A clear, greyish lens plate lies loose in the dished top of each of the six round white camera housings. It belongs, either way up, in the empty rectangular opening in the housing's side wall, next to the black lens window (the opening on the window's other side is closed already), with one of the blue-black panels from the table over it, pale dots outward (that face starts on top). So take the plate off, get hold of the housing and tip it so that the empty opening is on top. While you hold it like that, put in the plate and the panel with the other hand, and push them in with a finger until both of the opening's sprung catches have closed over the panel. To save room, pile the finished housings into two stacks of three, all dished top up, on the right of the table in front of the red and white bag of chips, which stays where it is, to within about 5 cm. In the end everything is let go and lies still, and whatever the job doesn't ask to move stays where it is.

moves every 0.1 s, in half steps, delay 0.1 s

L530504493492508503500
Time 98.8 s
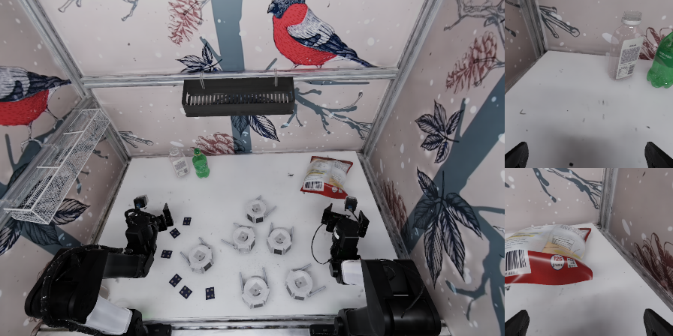C549 R578690368534524591594495466096 L402695372479528594598500522095

L559508485483514506500
L556504485483514506500
L561498487482514507460
L561500487480512509460
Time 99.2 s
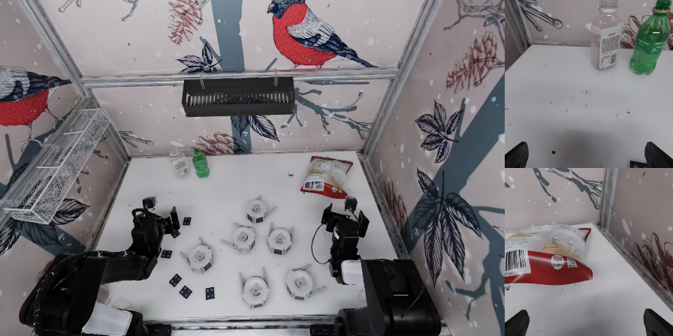C549 R578690368534524591594495466096 L410696370487533593599502514086

L575500484476516510460
L582502480475518512478
L578502478472516512488
L573506477472514512500
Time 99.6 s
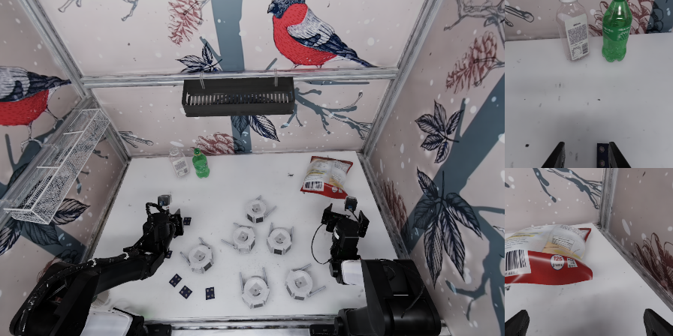C549 R578690368534524591594495466096 L424695368496542591600507501035

L573506477472514512500
L573506474472514512500
L572504475473514510500
L573506474473514510500
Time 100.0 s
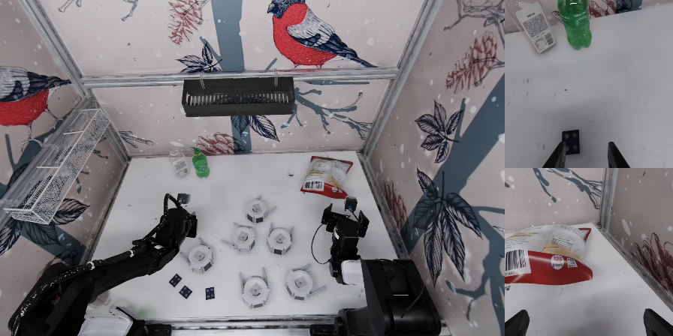C549 R578690368534524591594495466096 L439694366505553585599511487035

L573512474472514512500
L573518474470514513500
L573516474469516514500
L573514474470516513500
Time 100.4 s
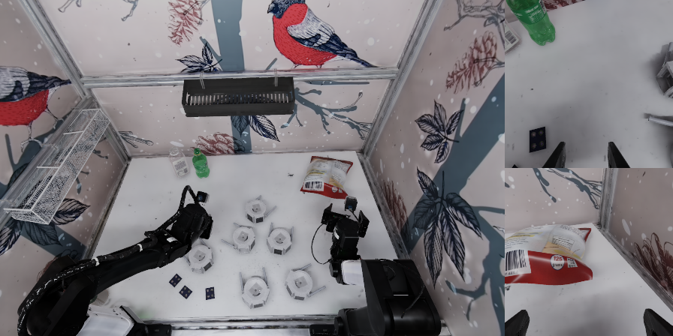C549 R578690368534524591594495466096 L453694363512563577596513475035

L575512473470516513500
L578514470469518512500
L579516468468520510500
L578516467468520510500
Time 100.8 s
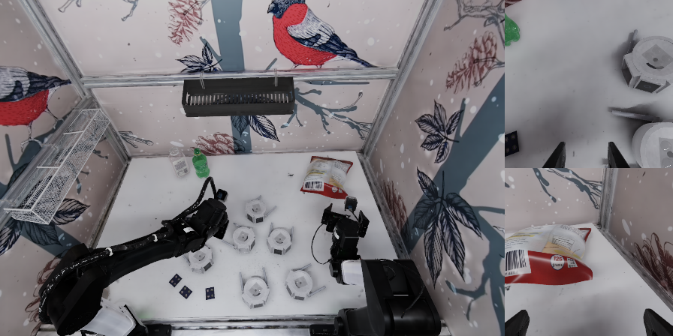C549 R578690368534524591594495466096 L467694361516572568592514463035

L579516465468520510500
L580516461468520513500
L579516463468520513500
L577518461468522513500
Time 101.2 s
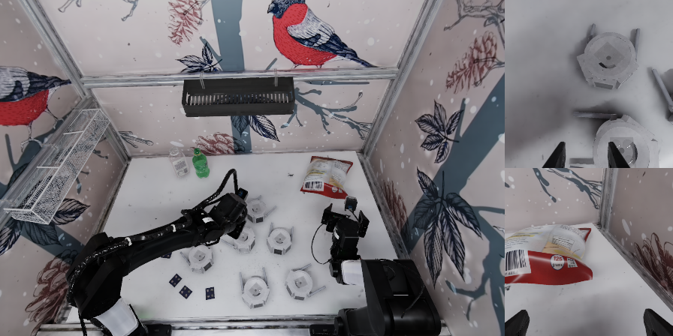C549 R578690368534524591594495466096 L482694359520580556586512451035

L575520461466522514500
L573520460466522514500
L575520458466522514500
L568520457468522516500
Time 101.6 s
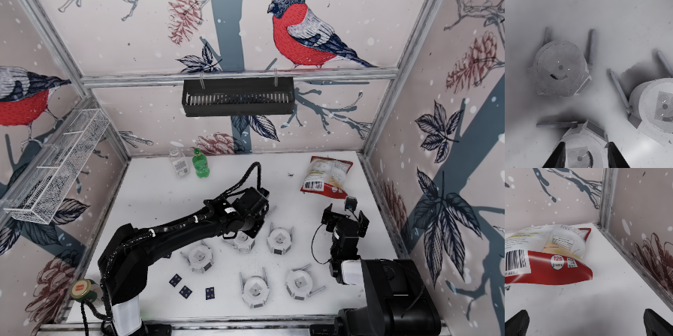C549 R578690368534524591594495466096 L495694357523587545581509442035

L556522457470520516500
L542522460473518516500
L528524463476516516500
L520522469479514513500
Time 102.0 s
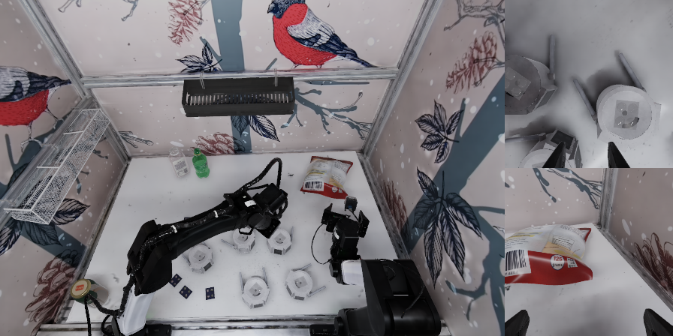C549 R578690368534524591594495466096 L508695354524592531574504433035

L515522473483512511500
L514520474485510510500
L514520477487510510500
L514518477489510509500
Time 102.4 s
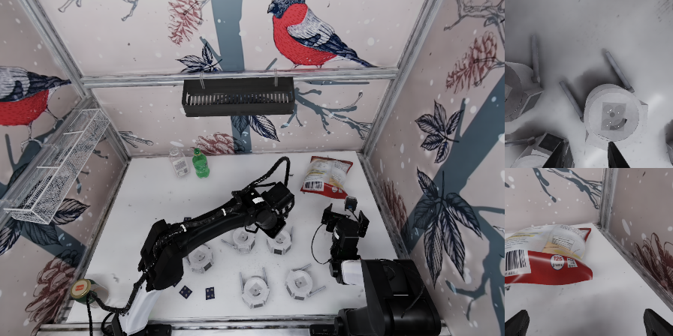C549 R578690368534524591594495466096 L512696352523594525571502430035

L513518479489508509500
L511518480489508509500
L507518482490506507500
L501516482492506509500
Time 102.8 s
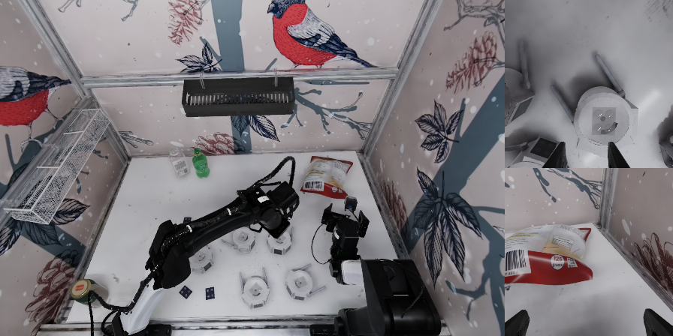C549 R578690368534524591594495466096 L515696352523595523569500428035

L497516483493504507500
L498514484494504506500
L497516486494504506500
L497514486494504506500
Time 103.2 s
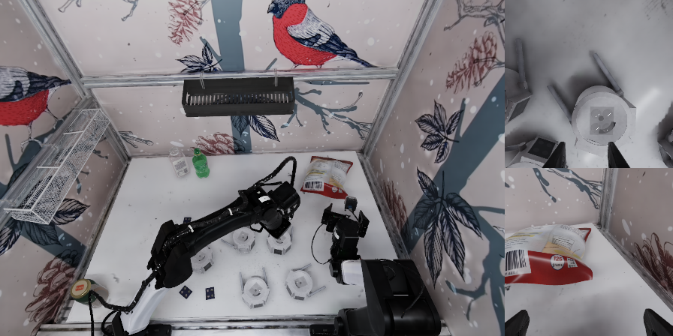C549 R578690368534524591594495466096 L515696351522595521569500427035

L498514487494504506500
L499512490496502504500
L499504496
hold
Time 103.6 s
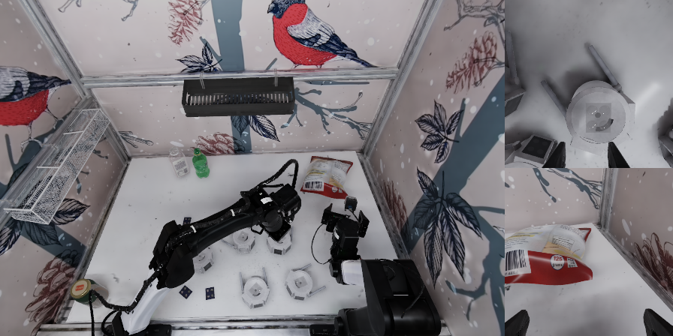C549 R578690368534524591594495466096 L515698350520596519568500426035

L500496503
L500496503
L501496501
L501496501
L501496501
L501496501
L500496503
L501496501
L501496501
L501496501
L501496501
L501496501
L501496501
L501496501
L501496501
hold
L510510499
L518520496
L523528494501498499500
L524532493
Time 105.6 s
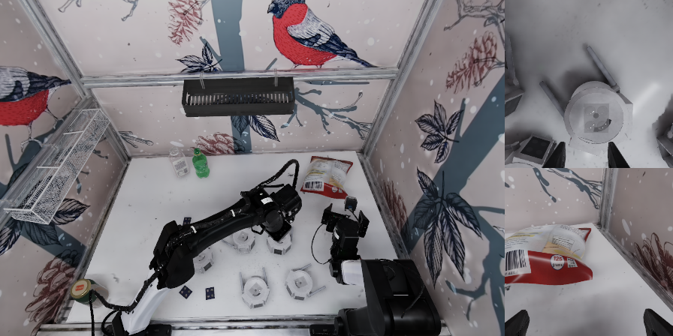C549 R578690368534524591594495466096 L516698349521596519567500426035

L516540496
L506544497
L500546500497496506500
L496550499497496506500
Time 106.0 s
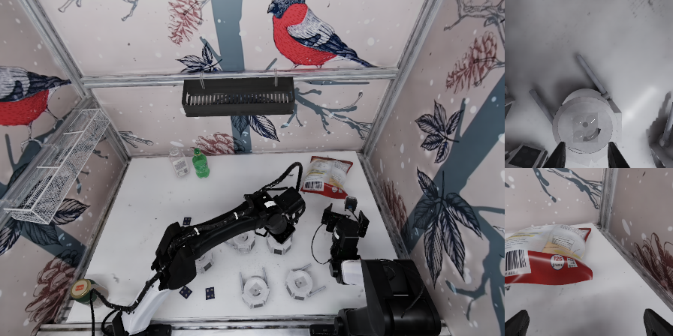C549 R578690368534524591594495466096 L519699349523595520567499426035

L494552497496496507500
L490554496496498507500
L491544497496498507500
L493540496496498507500
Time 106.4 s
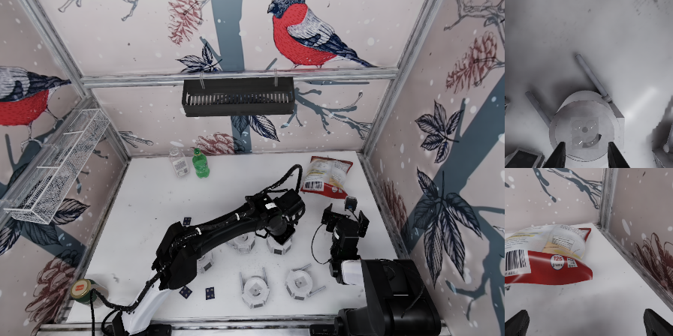C549 R578690368534524591594495466096 L519702349523595520567499426035

L494532497497498506500
L494530497497498506500
L494532497497498506500
L493532496497498506500
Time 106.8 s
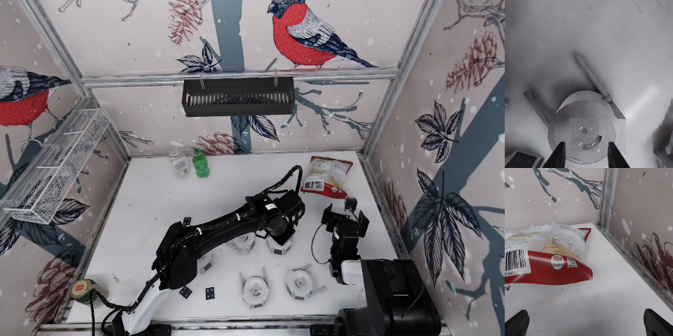C549 R578690368534524591594495466096 L519703349523595520567499426035

L493530496497498506500
L494524497497498506500
L497512500
hold
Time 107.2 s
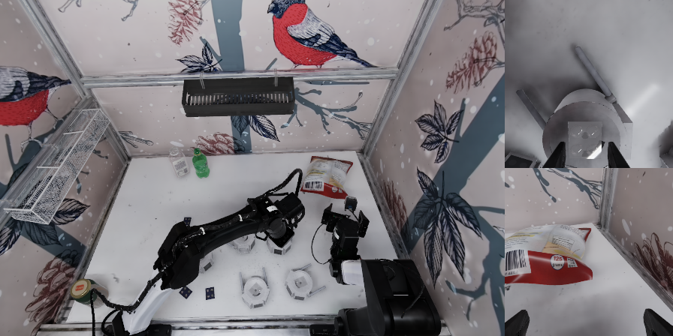C549 R578690368534524591594495466096 L518707348520596518568499427035

L499492501
L500492500
L500492500
L500492500
L499492501
L499492501
L500492500
L500492500
L500492500
L500492500
L500494500
L500494500
L501492501
L500494500
L501494501
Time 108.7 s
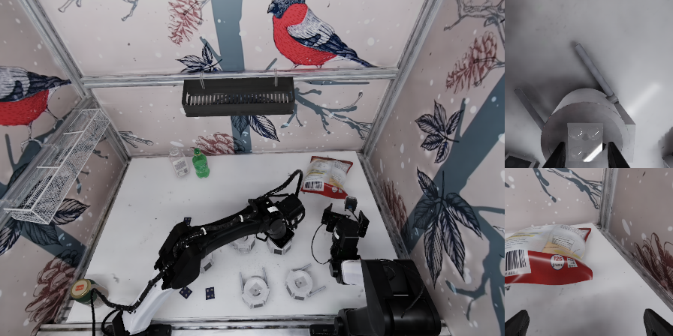C549 R578690368534524591594495466096 L518708348519596518568500427035

L501494501
L501494501
L501500501
L500506503
L500512503
L500512503
L499512501
L499510501
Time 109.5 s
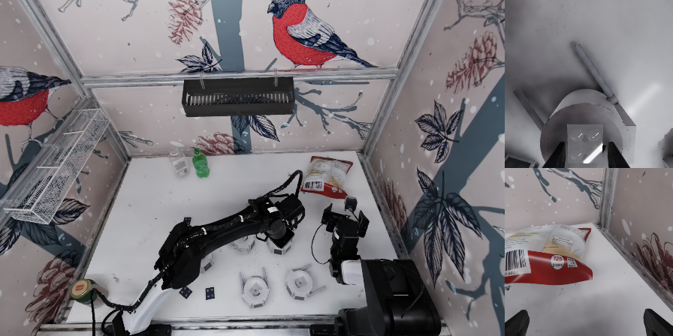C549 R578690368534524591594495466096 L518708348520596518568500427035

L499508501
L499508501
L499508501
L499506501
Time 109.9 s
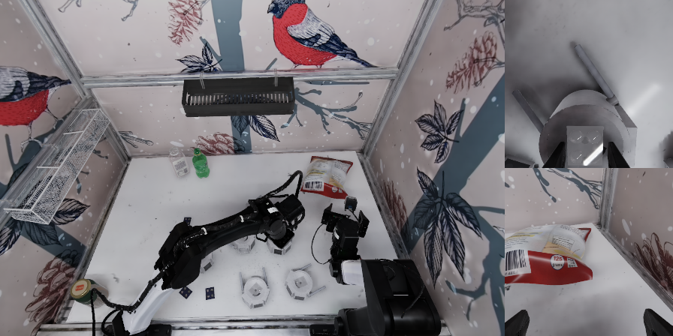C549 R578690368534524591594495466096 L518709348520596518568500427035

hold
hold
hold
L499502501
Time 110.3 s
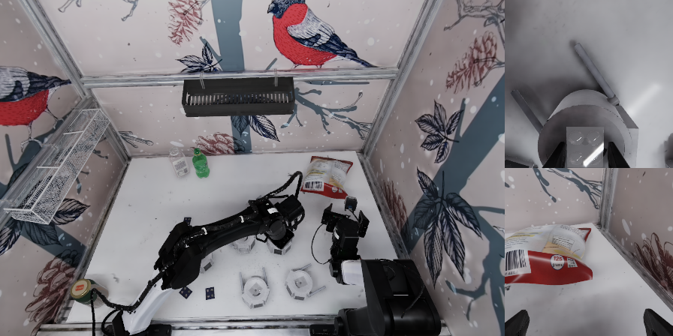C549 R578690368534524591594495466096 L518709348520596518568500427035

L499504501
L500504500
L500504500
L500504500
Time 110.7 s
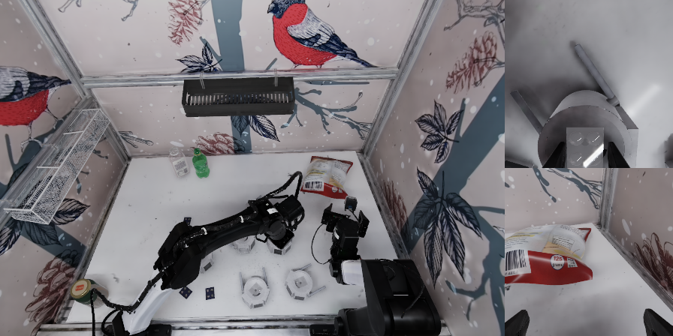C549 R578690368534524591594495466096 L518709348520596518568500427035

hold
L500504500
L499504499
L499504499
L499504499
L499504499
L499504499
L499504499
L499504499
L499504499
L499504499
hold
hold
L499504499
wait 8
L497504500
L497506500
L497506500
L497506500
L499506499
L499506499
L499506499
L497506500
L497506500
L499506499
L497506500496500499500
L496506501491500494500
L496506501491500494500
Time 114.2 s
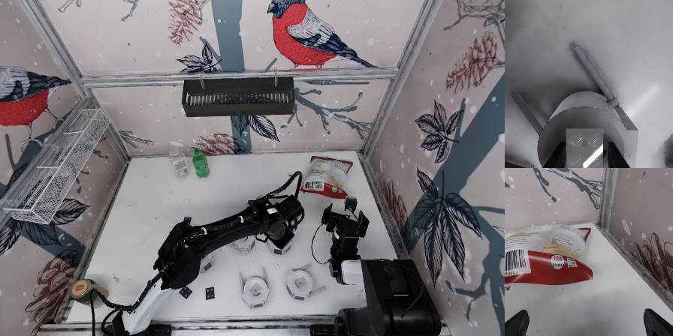C549 R578690368534524591594495466096 L518709348521596518568499427035

L496506501496502496500
L496504501499502499487
L496506501497500500487
L497504500497500500493
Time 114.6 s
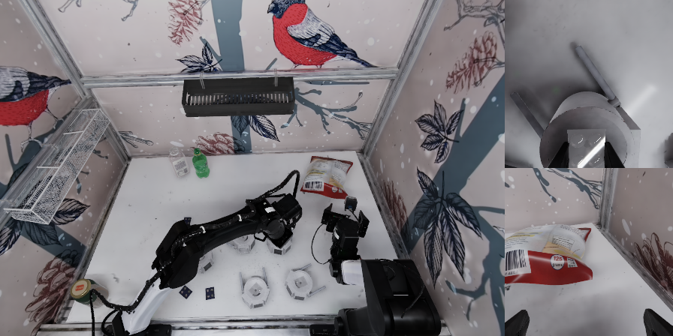C549 R578690368534524591594495466096 L518709349523596517568497427028

L499504499497500500495
L499504499497500500495
L499504499497500500495
L499504499499500501505
L499504499
L499504499
L499504499
L499504499
L499504499
L499504499
L499504499
R483506494489488494500 L500480500501500496500
R467512488476478490500 L501456501504500493500
R452512483467468485500 L503426503507500487500
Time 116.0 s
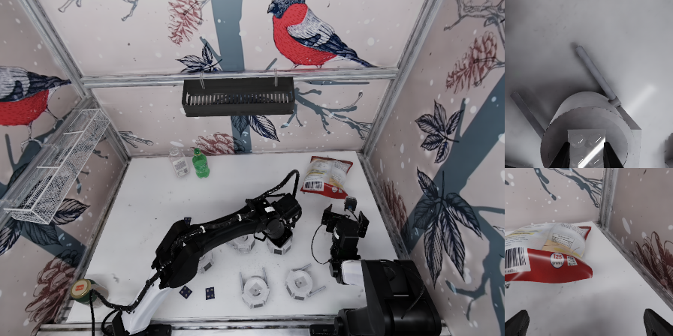C549 R577691367533526591594493467096 L518709349523596517568496427027

R440512483463462480500 L506398503511500483500
R453516490469470486500 L506398503513500482500
R459518490469472486500 L486392500511506483500
R462518490472472486500 L463398495508512489500
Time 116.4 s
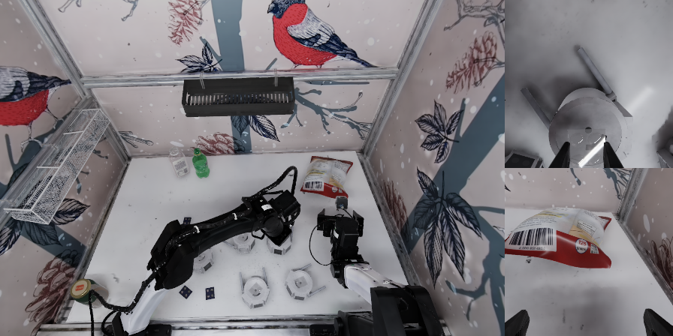C549 R570691365522536591597484483096 L517703348526595518568495427027

R459508490473472485500 L449402492507516493500
R455502492474470486500 L442404491507520496500
R456500490476470487500 L438406486506524497500
R457502489476470487500 L433410482506526497500
